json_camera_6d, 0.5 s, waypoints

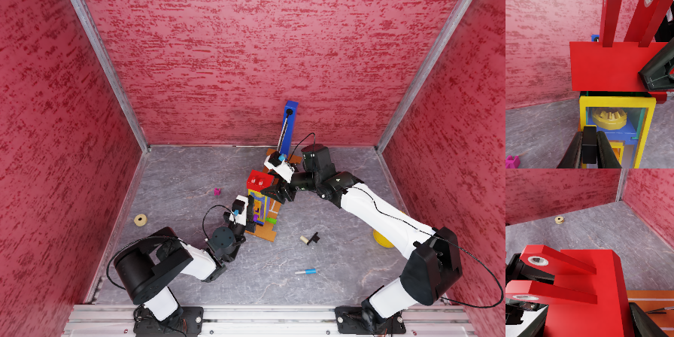R 50 48 787, -81 8 58, 35 -72 60, 65. L -12 107 821, 36 -77 52, 93 28 -22, 12. Camera 893, 1 -64 -77
{"right": {"position": [0.050, 0.048, 0.787], "rotation": [-0.468, -0.688, -0.555, 0.354, -0.721, 0.596], "gripper": 0.065}, "left": {"position": [-0.012, 0.107, 0.821], "rotation": [-0.026, -0.565, -0.824, 0.933, 0.283, -0.224], "gripper": 0.012}}

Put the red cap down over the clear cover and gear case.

{"right": {"position": [0.049, 0.051, 0.790], "rotation": [-0.468, -0.691, -0.550, 0.361, -0.718, 0.595], "gripper": 0.024}, "left": {"position": [-0.012, 0.107, 0.821], "rotation": [-0.026, -0.565, -0.824, 0.933, 0.283, -0.224], "gripper": 0.000}}
